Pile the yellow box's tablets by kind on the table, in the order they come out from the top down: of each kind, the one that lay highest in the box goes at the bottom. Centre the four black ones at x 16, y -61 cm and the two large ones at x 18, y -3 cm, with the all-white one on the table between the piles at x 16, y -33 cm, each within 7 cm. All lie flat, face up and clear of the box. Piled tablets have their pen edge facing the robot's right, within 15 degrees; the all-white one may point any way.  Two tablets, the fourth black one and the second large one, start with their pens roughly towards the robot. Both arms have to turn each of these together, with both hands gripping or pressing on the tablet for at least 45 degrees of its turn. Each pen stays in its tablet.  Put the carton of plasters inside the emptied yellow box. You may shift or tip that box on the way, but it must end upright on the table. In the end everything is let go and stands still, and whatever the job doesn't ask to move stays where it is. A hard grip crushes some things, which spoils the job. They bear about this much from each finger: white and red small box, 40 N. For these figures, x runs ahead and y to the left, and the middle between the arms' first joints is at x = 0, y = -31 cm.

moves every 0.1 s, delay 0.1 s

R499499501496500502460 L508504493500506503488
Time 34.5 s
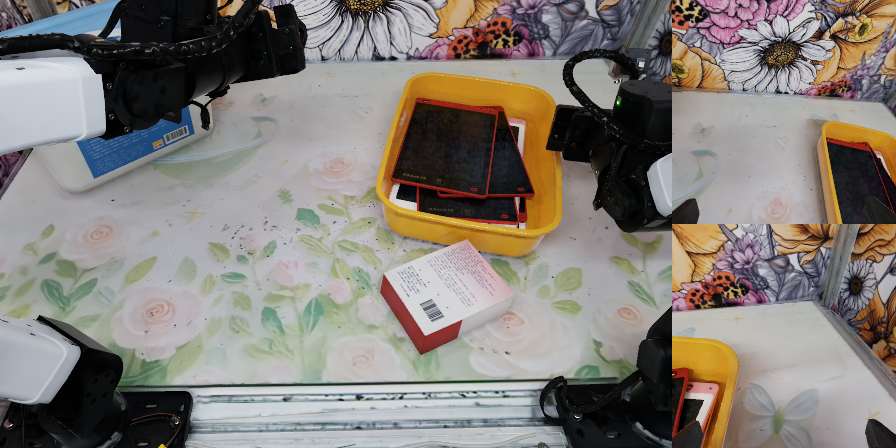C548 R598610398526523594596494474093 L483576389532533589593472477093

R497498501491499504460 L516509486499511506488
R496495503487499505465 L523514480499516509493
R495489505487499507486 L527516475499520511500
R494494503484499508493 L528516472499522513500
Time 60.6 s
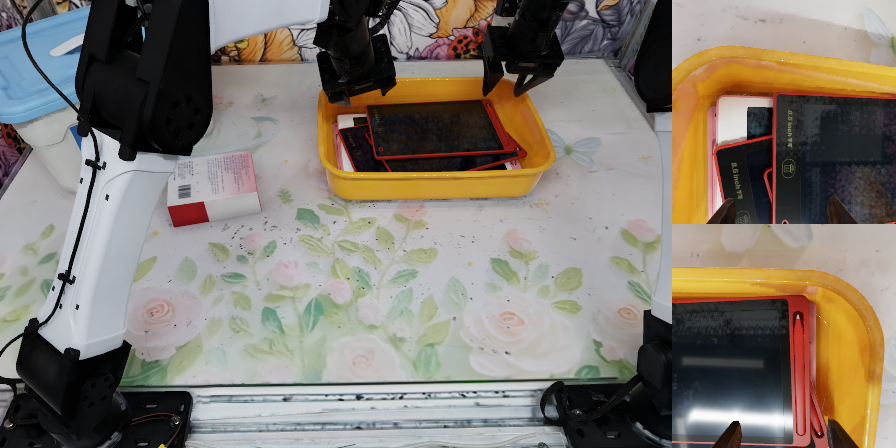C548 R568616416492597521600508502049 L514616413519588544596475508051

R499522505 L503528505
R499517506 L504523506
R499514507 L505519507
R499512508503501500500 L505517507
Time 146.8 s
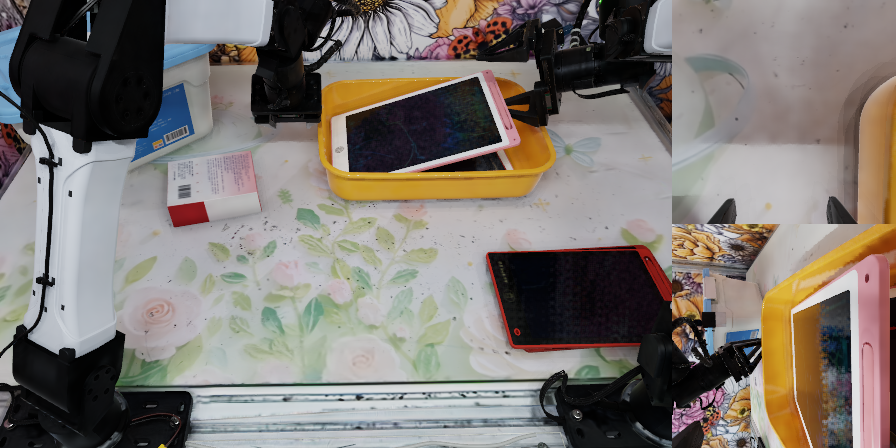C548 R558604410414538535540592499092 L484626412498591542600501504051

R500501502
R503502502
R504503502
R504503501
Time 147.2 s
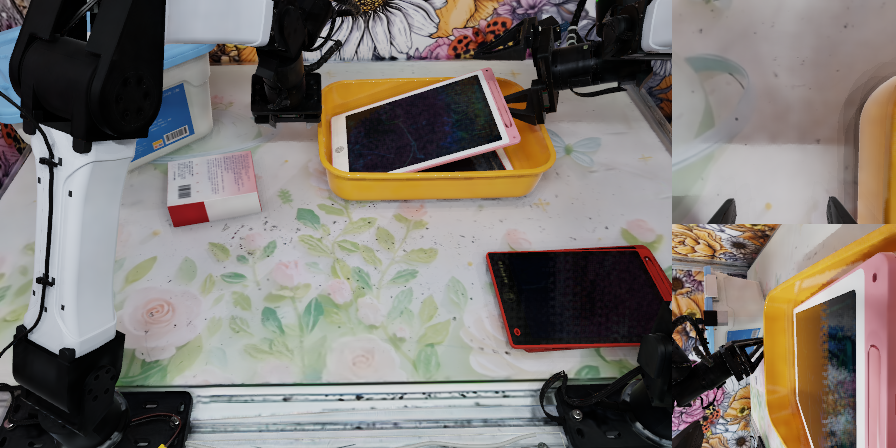C548 R557603410414537534540592500092 L484626412498591542600501504051

R503503501
R503504501
R503503501
R503504501
R503505500500500499460
R503507500500500499460
R504509500500500500460
R505510501500500500460
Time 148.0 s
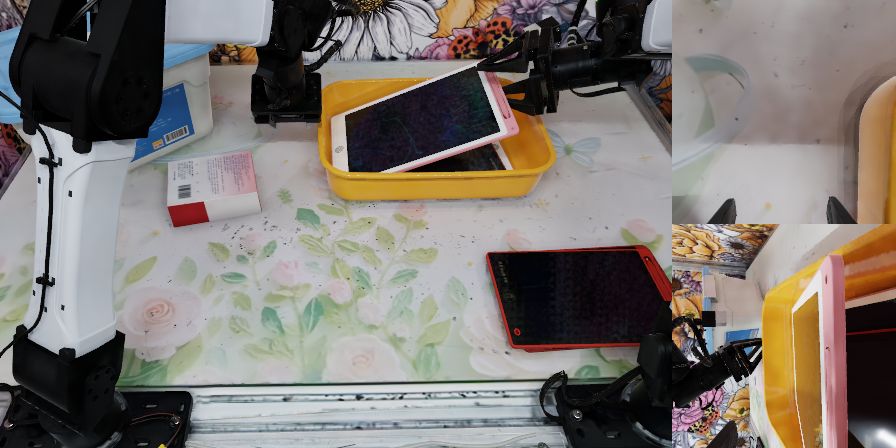C548 R557603410414538535540592499045 L484626412498591542600501504051

R505512501500500500460
R506514500500500500474
R506514500501500500492
R504512498
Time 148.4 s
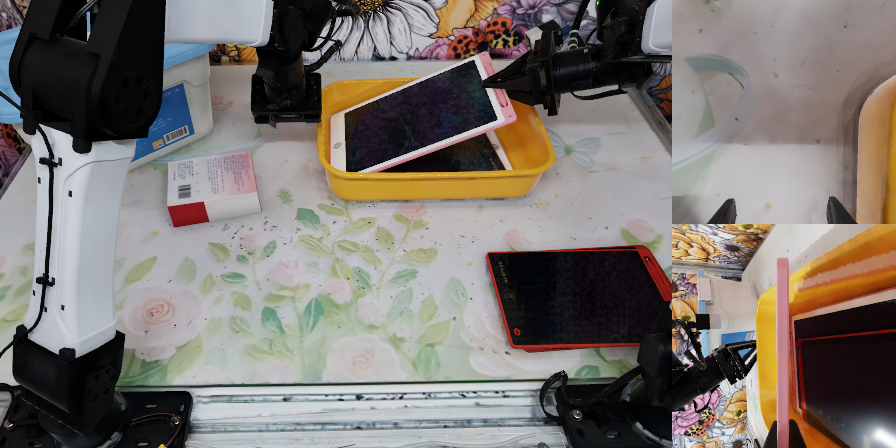C548 R559606410415539535541591498005 L484626412498591542600501504051

R504512498 L499494500
R504514498 L498489500
R504514498 L496479500
R504513498 L496469502
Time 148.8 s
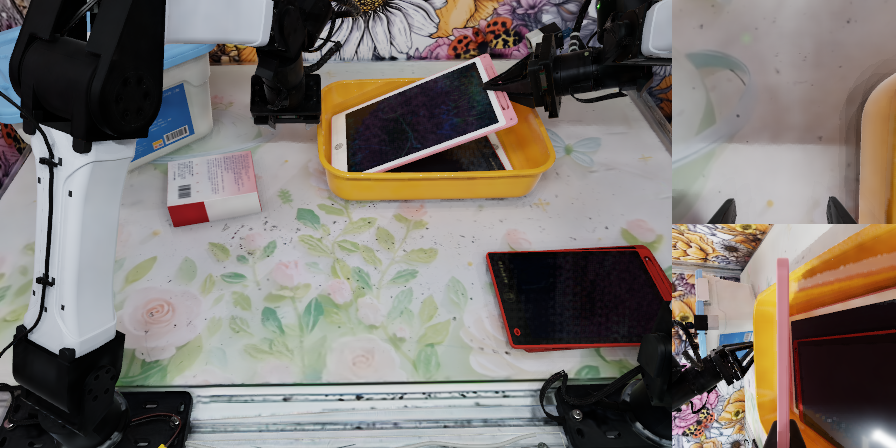C548 R559606410415539535541591499005 L483626411497592540600502504051

R504508498 L495458501502501498500
R504503498 L492452499503501496500
R506492498 L486450486503501492500
R507482498 L483450476503501488500
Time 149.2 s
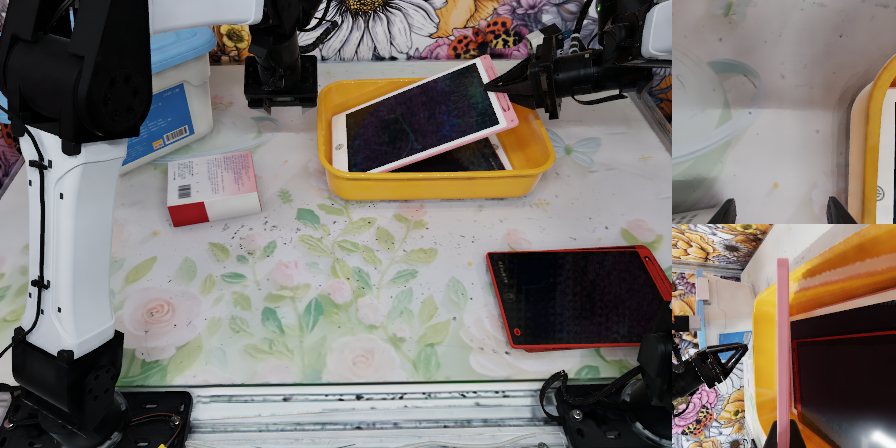C548 R560607410415539535541591499005 L481615411499591542600499504051

R510468498 L481450465502501484500
R511455497500499503496 L482453461502502481500
R513447496501499506496 L484456460502503480500
R514442493501498510496 L486458459502503479500
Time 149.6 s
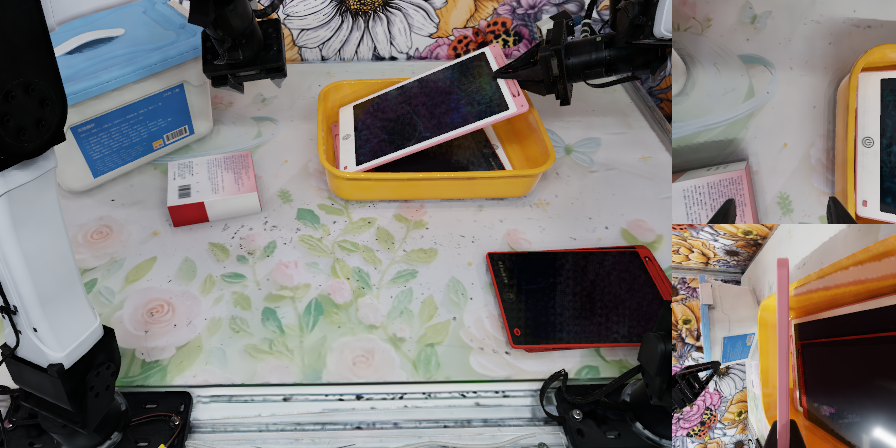C548 R564599413416541536542590496005 L473598399512588547598483506051

R511451490501497512496 L491467468501504482500
R505458488502496514496 L497476476500504486500
R501467487502495514496 L501487484499504490500
R498470488502495513496 L502495488498504492500
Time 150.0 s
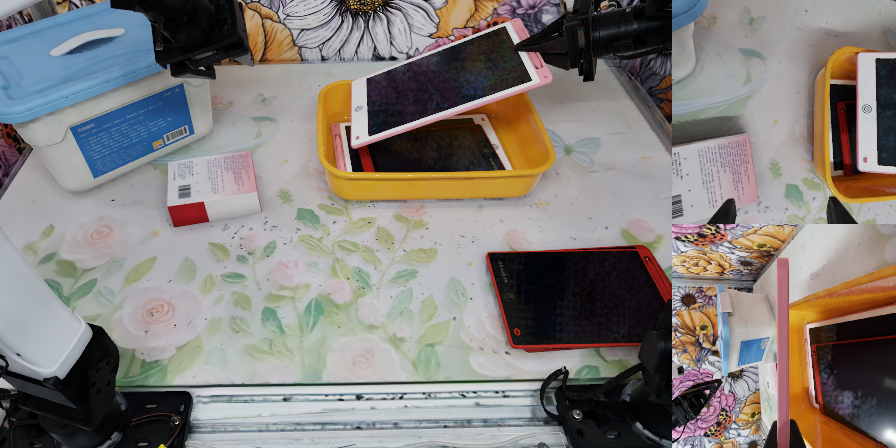C548 R568592413415537537538593495005 L469587390524583550595469504051

R498470489503496512496 L501496490498503493500
R499471491504496511496 L500493492499502494500
R499471492504496511496 L500491493500502495500
R499471493504496511496 L500492493500502495500
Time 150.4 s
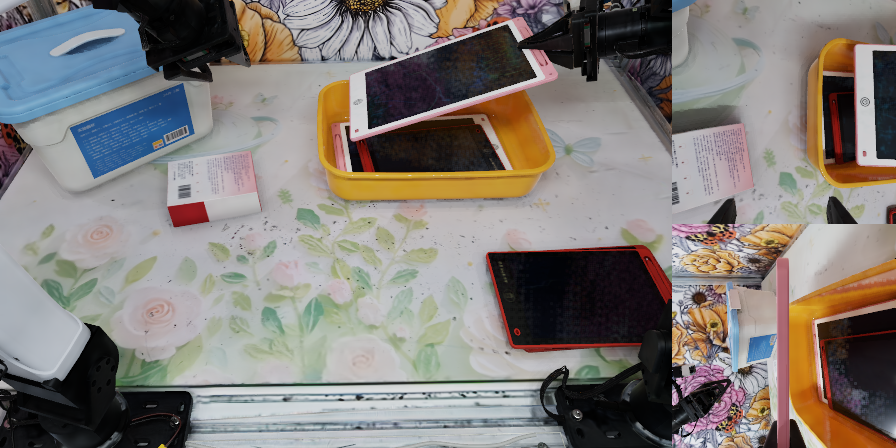C548 R569590412413533536534594494005 L469585388528583549594465504051

R499471493504497511496 L500493493500502495500
R499471493504497511496 L500494494500502495500
R499473493505497509496 L501496496500502496500
R498475492505496508496 L502498498500502497500
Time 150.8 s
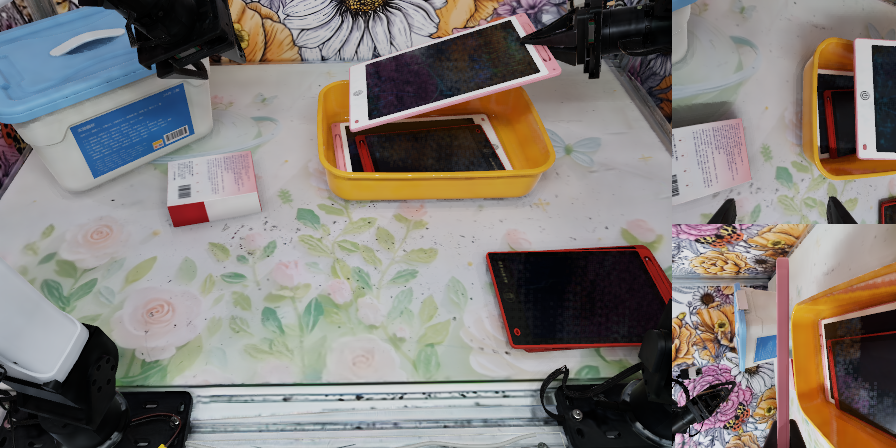C548 R569589413412531537530595494005 L468583386531582549593463504051

R497476491504496508496 L502499500500502497500
R497476491504496508496 L502499500
R497477491504496507496 L502499500
R498479492504497507496 L502499500
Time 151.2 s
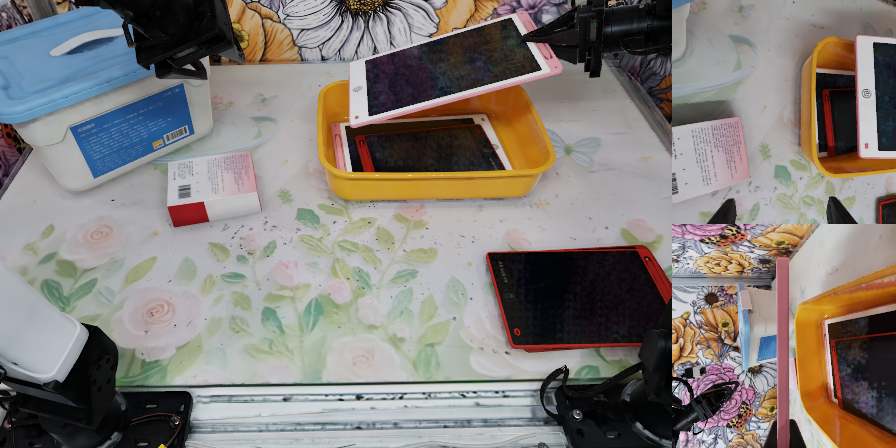C548 R569587412411528536528596495005 L468583386531582549592462504051

R497483493503497505496 L502499500
R498489495502498504496 L502498501
R498498498 L501498501
R499503500 L501498502
